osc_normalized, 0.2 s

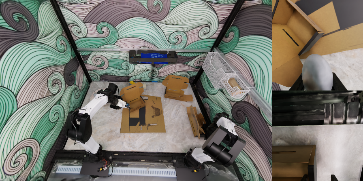R 161 -446 53, 0 1 -100, -100 1 0, 39. L 350 181 131, 28 -32 -91, -89 27 -37, 42. Camera -139 30 882, 65 4 -76, 5 -100 -1

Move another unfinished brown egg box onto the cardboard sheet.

[0.000, 0.000, 0.000, 0.001, 0.002, -0.007, 0.71, 0.099, -0.131, -0.029, 0.047, -0.037, -0.135, 0.23]
